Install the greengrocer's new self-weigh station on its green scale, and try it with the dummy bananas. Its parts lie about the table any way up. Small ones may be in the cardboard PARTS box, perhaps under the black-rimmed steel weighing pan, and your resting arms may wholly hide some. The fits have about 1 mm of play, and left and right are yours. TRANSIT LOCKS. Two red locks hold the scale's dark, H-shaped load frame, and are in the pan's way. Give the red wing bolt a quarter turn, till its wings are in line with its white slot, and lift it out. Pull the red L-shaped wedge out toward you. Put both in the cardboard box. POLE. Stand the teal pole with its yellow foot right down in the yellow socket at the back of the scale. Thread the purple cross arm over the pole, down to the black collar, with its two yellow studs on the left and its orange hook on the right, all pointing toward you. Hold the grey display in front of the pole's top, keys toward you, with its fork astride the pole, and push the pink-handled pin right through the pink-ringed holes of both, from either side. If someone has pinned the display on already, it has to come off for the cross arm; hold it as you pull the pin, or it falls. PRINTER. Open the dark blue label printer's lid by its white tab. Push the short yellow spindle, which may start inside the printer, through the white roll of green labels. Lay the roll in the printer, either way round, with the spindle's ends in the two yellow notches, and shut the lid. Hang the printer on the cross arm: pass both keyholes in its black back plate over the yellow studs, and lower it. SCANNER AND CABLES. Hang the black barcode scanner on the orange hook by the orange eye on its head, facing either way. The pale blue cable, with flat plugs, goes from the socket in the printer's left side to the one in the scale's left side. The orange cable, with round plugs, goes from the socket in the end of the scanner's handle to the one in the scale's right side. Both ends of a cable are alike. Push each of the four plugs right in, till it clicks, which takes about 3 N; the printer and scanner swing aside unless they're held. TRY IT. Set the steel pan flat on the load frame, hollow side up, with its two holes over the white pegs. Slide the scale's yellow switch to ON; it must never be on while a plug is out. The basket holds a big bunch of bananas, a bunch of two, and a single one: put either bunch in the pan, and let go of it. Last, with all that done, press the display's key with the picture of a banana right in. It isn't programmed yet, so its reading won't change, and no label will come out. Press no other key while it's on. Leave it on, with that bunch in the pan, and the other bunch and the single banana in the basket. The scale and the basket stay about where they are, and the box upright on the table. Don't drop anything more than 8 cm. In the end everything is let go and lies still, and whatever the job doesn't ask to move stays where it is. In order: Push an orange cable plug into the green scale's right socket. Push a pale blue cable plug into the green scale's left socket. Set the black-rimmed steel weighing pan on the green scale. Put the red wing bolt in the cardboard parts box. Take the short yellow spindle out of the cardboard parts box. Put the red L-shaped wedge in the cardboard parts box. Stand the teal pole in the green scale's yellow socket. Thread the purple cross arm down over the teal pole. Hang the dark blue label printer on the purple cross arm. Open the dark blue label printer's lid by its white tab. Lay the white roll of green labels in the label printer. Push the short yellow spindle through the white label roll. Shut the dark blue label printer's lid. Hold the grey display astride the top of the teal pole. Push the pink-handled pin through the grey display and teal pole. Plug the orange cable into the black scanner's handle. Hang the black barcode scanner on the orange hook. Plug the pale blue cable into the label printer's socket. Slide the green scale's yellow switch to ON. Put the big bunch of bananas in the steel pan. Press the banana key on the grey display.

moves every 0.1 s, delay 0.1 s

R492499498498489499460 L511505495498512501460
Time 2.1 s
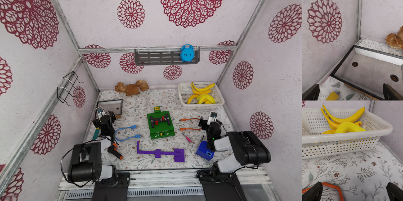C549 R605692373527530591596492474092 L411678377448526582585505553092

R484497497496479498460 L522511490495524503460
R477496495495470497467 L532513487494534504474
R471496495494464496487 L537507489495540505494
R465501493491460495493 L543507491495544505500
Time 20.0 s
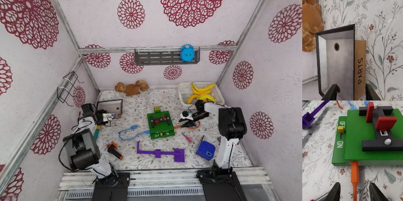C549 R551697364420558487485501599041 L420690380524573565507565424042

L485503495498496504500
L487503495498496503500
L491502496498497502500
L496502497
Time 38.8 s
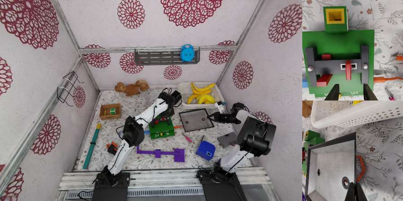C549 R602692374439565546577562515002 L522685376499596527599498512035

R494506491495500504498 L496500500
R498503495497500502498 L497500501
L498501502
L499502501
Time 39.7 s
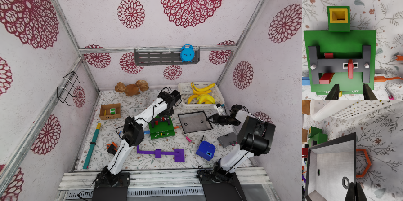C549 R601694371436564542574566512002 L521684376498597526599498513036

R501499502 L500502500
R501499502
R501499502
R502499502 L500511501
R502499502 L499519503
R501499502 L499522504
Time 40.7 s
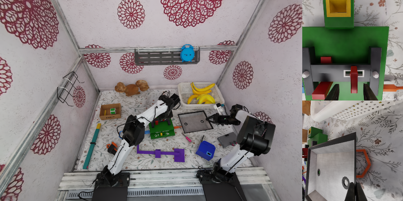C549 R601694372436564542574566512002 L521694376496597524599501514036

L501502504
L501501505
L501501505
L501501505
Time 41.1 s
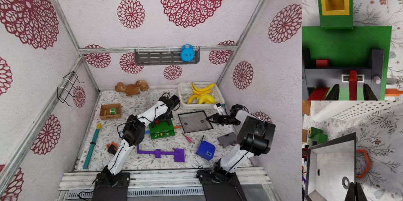C549 R601693372436564542574566512002 L520697377496597523599501514036

L501500504
L501496504
L501494504
L500493503
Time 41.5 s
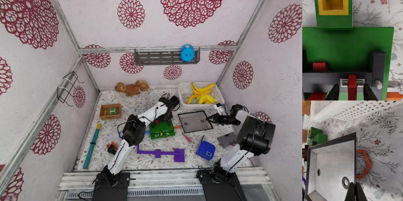C549 R601693372436564542574566512002 L521699377496597524599501514036

L500494503
L500494502
L500494502
L499494502
L499494501
L499494501
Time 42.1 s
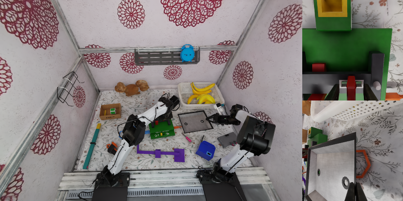C549 R601693372436564542574566512002 L521699378496597524599500514036

L500494501
L500494501
L500494501
L500494501
L500494501501500500465
L500495501501500500465
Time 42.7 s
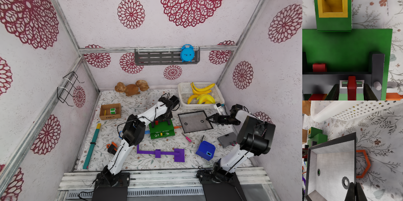C549 R601693372436564542574566512002 L520698378496597524599500514015

L501497501500500500486
L501497501500500500492
L501497501500500500492
L501498500500500500492
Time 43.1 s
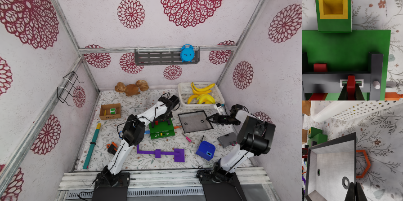C549 R601693372436564542574566512002 L521698378496597525599500514009

L501500501500512500492
L501502501500524500492
L502503501500534500492
L502504500500539499492
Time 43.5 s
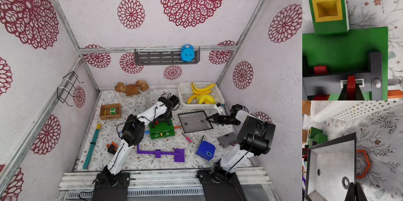C549 R601693372436564542574566512002 L520698378498597525600502498009

L505504500500542499492
L506503500500544498492
L507503500500545498492
L507503500501545498492
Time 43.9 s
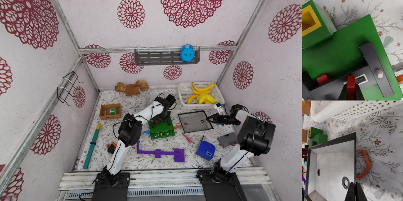C549 R601693372436564542574566512002 L520698377507597521591503459009

L508503500501545497492
L508503500501545497492
L508503500501545497492
L508503499501545497492
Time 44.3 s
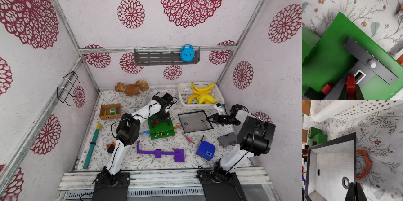C549 R601693372436564542574566512002 L520698376515598516566502425009

L508503499501545497492
L508503500500545497492
L507503501500538497492
L507503501500531497492
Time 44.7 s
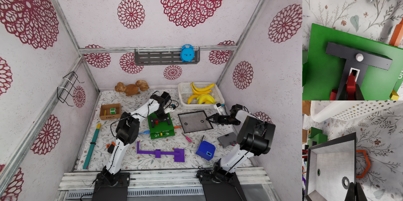C549 R601693372436564542574566512002 L520698375519598508531502405009

L507498501500521496492
L507494502499512496492
L507486502499507495492
L507479501499504495492
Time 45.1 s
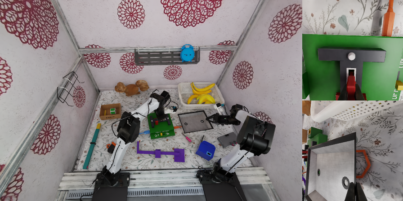C549 R601693372436564542574566512002 L520698375519598504516501401009

L507479501500502495492
L507479502501502494492
L507479502502501493492
L507479502502501493492
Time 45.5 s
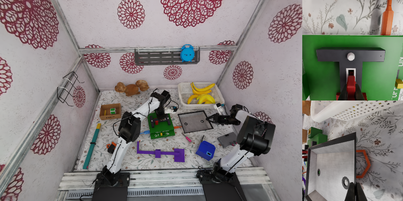C549 R601694372436564542574566512002 L520698375518598503515500401009

L507479502502501493492
L507479502502501493492
L507480502502501493492
L507480502502501493492
L507480502502501494492
L507481502502500494492
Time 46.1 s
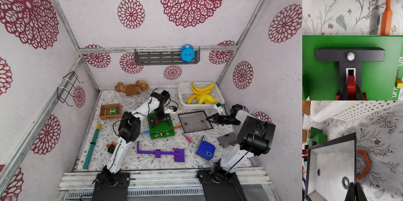C549 R601694372436564542574566512002 L520698375519598502514499401009

L507481502503500495492
L507481502503500495492
L507481502503500495492
L507481502503500495492
L507482502503500495492
L507482502503500495492
L507481502503500495492
L507482502503500495492
L507482502503500495492
L507485502503500495492
L507489502503500495492
L507492502503500495492
L507492502502501495492
L507495501502501495492
L507498501502500495492
L507500501502500495492
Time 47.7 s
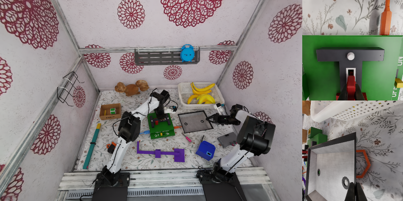C549 R601694372436564542574566512002 L520698375520598501514498401009

L507501501502500495492
L507501501503501496492
L507501501503501496492
L507501501503501496492
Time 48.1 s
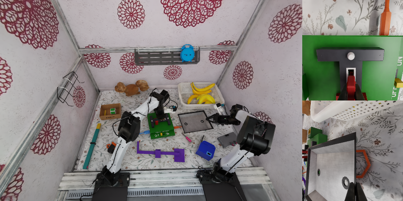C549 R601694372436564542574566512002 L520698375521598501514498401009

L507501501503500496492
L507501501503500496492
L507501501503500497492
L507501501502500497492
L507501502
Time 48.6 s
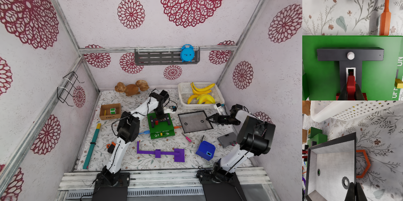C549 R601694372436564542574566512002 L520698375522597502514499401009

L507501502
L506501502
L505501503
L505501503
L505501503
L504501503
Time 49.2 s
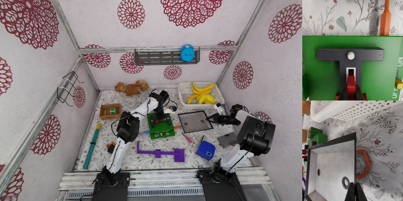C549 R601694372436564542574566512002 L520698375523597503515499401009

L504501503
L503501503
L502501502
L502501502
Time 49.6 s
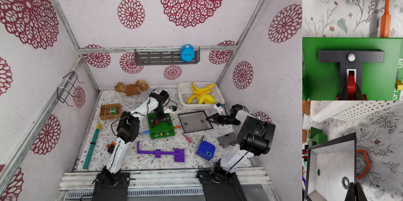C549 R601694372436564542574566512002 L521698375524597503515499401009

L502501502
L502501502
L502501502
L502501502
L502501502
L502501502
L502501502
L502501502
L504501501
L506501501
L506501501
L506501501
L506501501
L506501501
L505499501
L505498501
L497501499
L498503499
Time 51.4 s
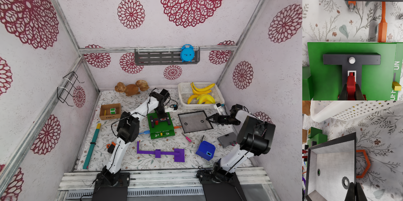C549 R601694372436564542574566512002 L523694376527596505515501401009

L493504495498501505492
L473519482489499514492
L462538477484498520492
L458549475482497523492
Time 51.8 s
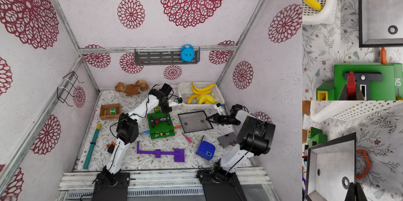C549 R601694372436564542574566512002 L534679383545587519512515402009

L456557473481497525492
L455558473480496525492
L455558474480496525492
L455558474481496525492
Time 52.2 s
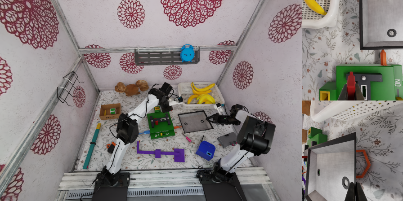C549 R601694372436564542574566512002 L534679382545588518512514402009

L458557474482497524492
L461552476483497522492
L467541480485498518492
L473526483489499514492
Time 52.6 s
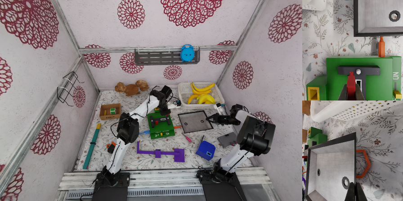C549 R601694372436564542574566512002 L529689379533594511513507401009

L479513485492499510492
L486504487494500506492
L492500489495500503492
L495499492496500502492
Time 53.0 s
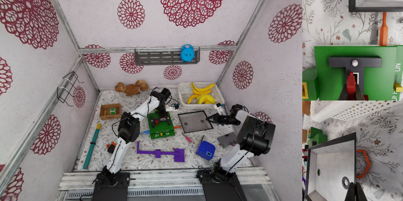C549 R601694372436564542574566512002 L524693376526596506514502401009

L498498495
L500497498
L502496501
L503496502
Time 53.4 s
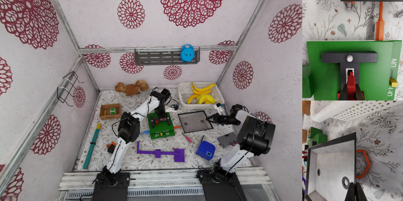C549 R601694372436564542574566512002 L522694375524597503514500401009

L504496502
L503497502
L503498502
L502499501
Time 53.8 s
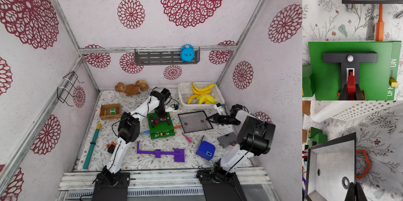C549 R601694372436564542574566512002 L523693375524597504514501401009

hold
hold
hold
hold
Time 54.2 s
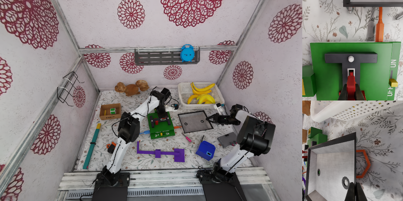C549 R601694372436564542574566512002 L523692375525597504514501401009

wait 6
R499500499 L493491502500497500492
R498500499 L486481505500494500492
R498499499 L470478511500487500492
R499498500 L458476517501480499492
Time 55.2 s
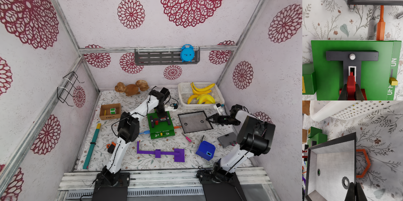C549 R601694371436565542574566511002 L520691377525597504518499402009

R500497501 L445479521501474499492
R500497501 L437478522503470499492
R500497501 L436477526505469499492
R500498501 L437479528506468499492
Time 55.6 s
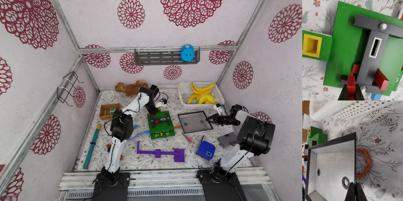C549 R600694371436565542574566511002 L500691383522597506545495411009

R500498501 L438481529507468500492
R500498501 L437484528506467500492
R500498501 L436484528506467501492
R500498501 L436482528506467501492
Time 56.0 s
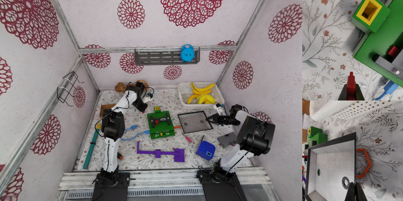C549 R600694371436564542574566512002 L479690392519597513572495431009

L435482527506467502492
L435481527505467502492
L435481529506467502492
L434483530505467503492
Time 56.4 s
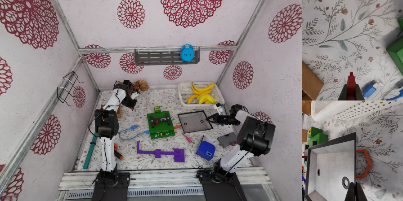C549 R600693372436564542574566512002 L458687401513597521591496459009

L434493527502467503492
L434501524499467503492
L441504518498471503492
L448504515498474503492
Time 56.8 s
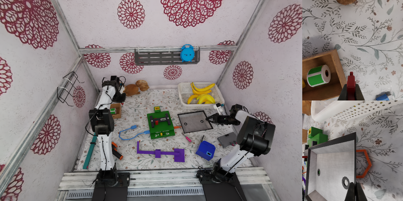C549 R600693372436564542574566512002 L440686409507596526599496487009

L464506508498481503492
L476509505498486503492
L488515501498492503492
L494518502500495503492
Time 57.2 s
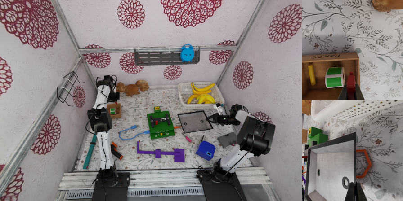C549 R600693372436564542574566512002 L428690413502597524600496507009

L495522502501497503492
L495523503502498504492
L495515507505498504492
L494510511507498504492
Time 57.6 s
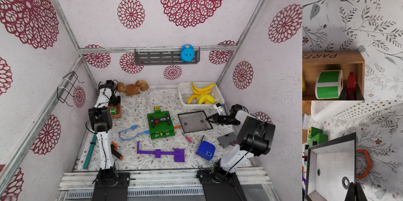C549 R600693372436564542574566512002 L428702410503598518600495508009

L494500511507498504492
L494491510507499505492
L494487509507499505492
L494487506505499504492
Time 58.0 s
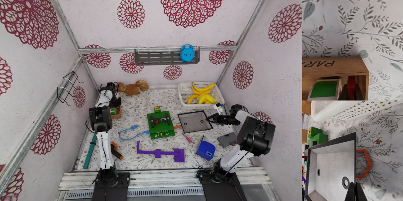C549 R600693372436564542574566512002 L428705412503598521600495509009

L494487504504499504492
L495486504504499504492
L495486504504499504492
L497486503504499503492
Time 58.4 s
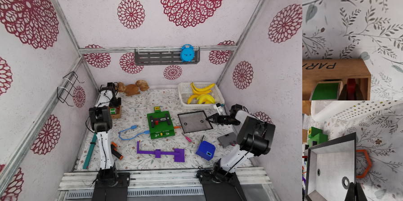C549 R600693372436564542574566512002 L427705412501598522600497509009

L498488502503499502492
L500493501
hold
L502504499
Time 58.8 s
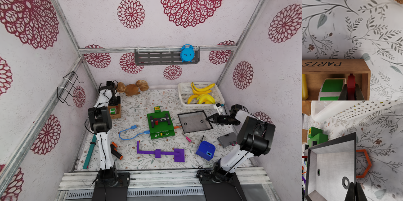C549 R600693372436564542574566512002 L426701413498597525600499510009

L502504499
L502504499
L501504499
L501504499
L501504499
L501504499
L501504499
L500504499
L500504499499501499514
L500504499499501499512
L501504499499501500510
L501503499
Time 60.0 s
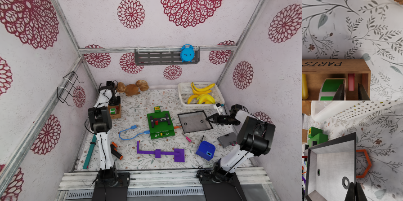C549 R600693372436564542574566512002 L426701413498597525599499510020

L501503499
L500503499
L501486500
L501470500
L495462498499500500500
